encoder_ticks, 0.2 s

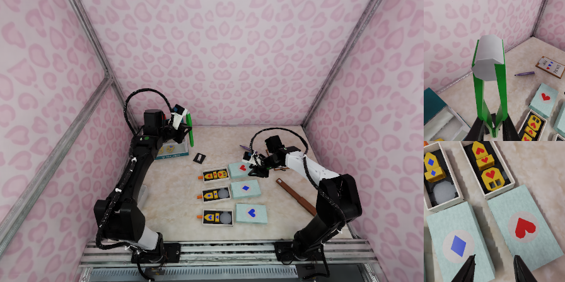R joints 14 97 69 -44 -30 -56, 338 -135 107, 15 55 -82, 96 -26 0, 40. L joints -5 88 85 -27 34 16, 438 170 322, 67 -61 -42, -67 -75 3, 20. Camera -112 66 893, 64 0 -77, -1 -100 0
2207,3148,2835,1552,1711,1411,40,1987,3051,3020,1746,2430,2227,20

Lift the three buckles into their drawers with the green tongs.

2207,3148,2835,1552,1711,1411,40,2024,3029,3009,1780,2355,2184,15
